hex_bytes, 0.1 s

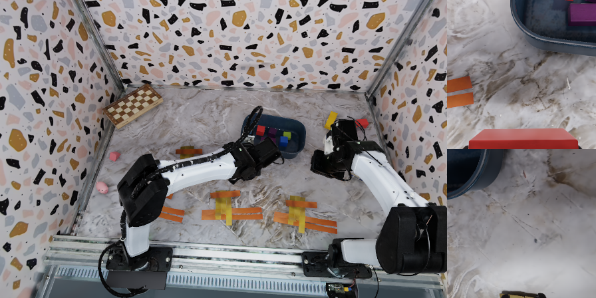R 295 784 418, -16 94 31, 94 24 -23, 15. L 52 766 440, 2 80 60, 100 4 -9, 59. Camera 893, -2 84 54, 100 2 0

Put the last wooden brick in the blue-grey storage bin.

7818677CF8547F2818DFE86184C8307EA80380B791
